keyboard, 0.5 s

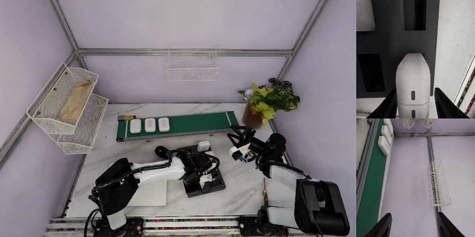R 255 658 467, -79 1 62, 0 -100 2, 61. L 79 820 276, 19 98 2, 20 -2 -98, 47. Camera 887, 1 77 64, 100 -1 0

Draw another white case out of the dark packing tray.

R> x1 L> a2 f3 s1
